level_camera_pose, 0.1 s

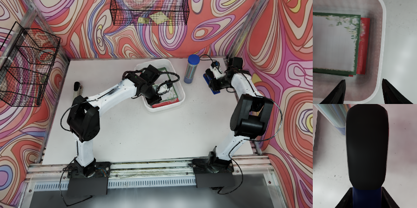R 330 777 558, -18 87 45, 93 1 35, 38. L 11 764 463, 38 90 23, 37 8 -93, 51. Camera 900, 1 87 49, 100 -1 0
R582694390482587545593501535038 L503691366538590523537508407051

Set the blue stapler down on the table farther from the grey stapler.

R591702397490588547598500521020 L515692363535593511530500405050
